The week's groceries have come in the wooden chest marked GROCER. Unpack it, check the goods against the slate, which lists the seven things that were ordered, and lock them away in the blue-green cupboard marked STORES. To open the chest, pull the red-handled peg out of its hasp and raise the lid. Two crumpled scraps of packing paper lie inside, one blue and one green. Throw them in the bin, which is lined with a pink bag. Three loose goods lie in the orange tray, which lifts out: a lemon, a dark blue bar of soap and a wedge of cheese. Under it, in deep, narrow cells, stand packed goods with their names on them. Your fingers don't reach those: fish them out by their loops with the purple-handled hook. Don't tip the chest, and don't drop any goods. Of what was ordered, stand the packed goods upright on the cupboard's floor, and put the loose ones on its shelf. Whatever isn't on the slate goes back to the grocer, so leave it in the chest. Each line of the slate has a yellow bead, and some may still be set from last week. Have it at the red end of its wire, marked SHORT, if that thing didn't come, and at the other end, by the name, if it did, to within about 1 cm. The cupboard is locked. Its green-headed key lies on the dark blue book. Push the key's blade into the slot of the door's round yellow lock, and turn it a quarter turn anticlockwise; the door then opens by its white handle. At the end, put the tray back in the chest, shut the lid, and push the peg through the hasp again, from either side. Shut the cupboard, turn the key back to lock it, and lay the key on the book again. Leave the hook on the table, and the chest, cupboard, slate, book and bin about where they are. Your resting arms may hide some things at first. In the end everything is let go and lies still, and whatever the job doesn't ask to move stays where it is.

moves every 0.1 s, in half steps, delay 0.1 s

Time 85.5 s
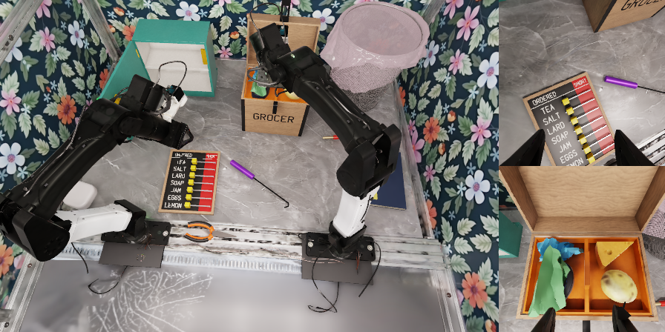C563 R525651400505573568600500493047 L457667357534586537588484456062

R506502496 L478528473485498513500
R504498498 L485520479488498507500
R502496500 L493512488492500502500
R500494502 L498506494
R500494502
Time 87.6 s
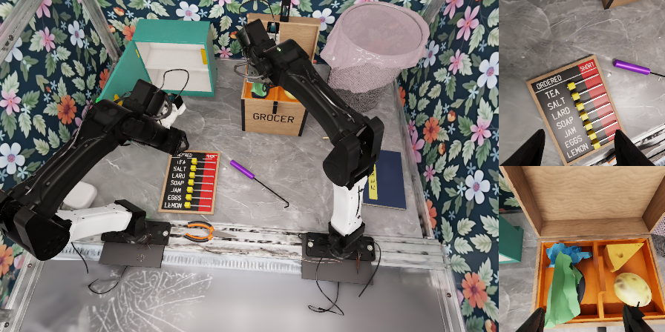C563 R519649403509572569599500487065 L455670353529590531589486457062

R478494499502510496500
R478500495500508496500
R484502493498506496500
R486502493498506496500
R486500495500506496500
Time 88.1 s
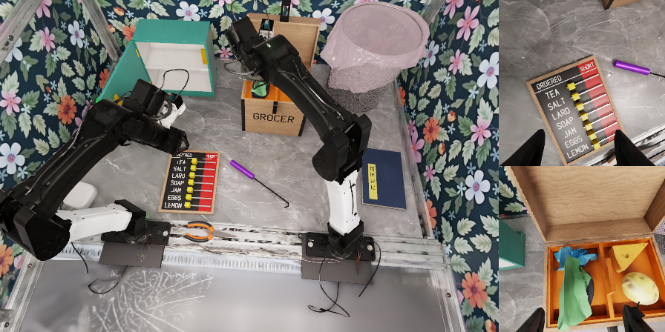C563 R515648405511571569598501482065 L455670353529590532589486457062

R484502493500504494500
R487506491498502494500
R493506490498502494500
R499506490
R499504490
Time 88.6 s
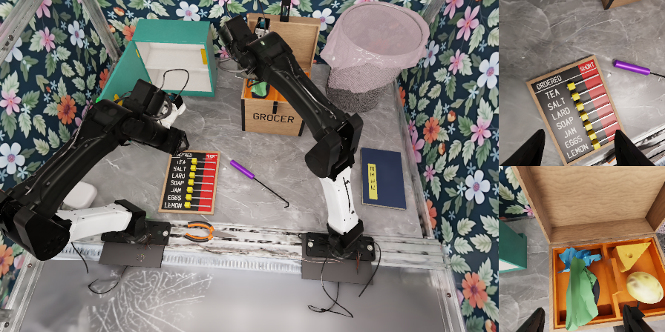C563 R513647405513571569598501480065 L455670353529590532589486457062

R498504492
R498504492
R496504492
R498504496
hold
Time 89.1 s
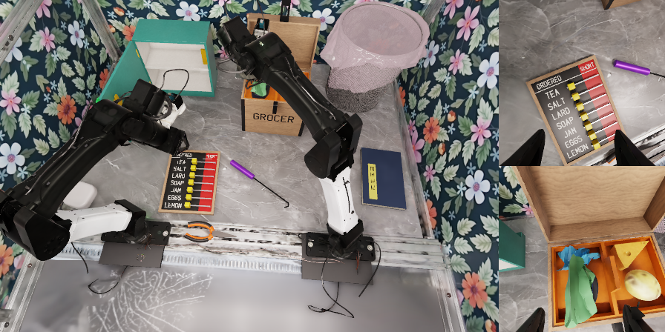C563 R513647404514571569598500480065 L455670353529590532589486457062

hold
hold
hold
hold
hold
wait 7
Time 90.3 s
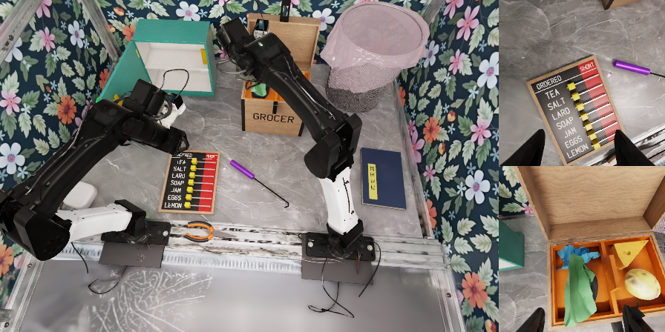C563 R513648404515571569598499480065 L455670353529590532589486457062

hold
R498526494
R493552486
R491562489
R486530497513500511500
R482480507521500519500
R487462523523502519500
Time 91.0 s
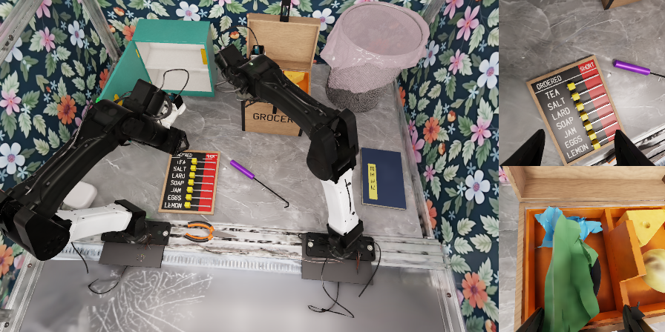C563 R514668401520576562598490481065 L455670353529590532589486457062

R492462531521502517500
R498468528517500513500
R502478526513500509500
R504482526510500507500
R504484526508500507500
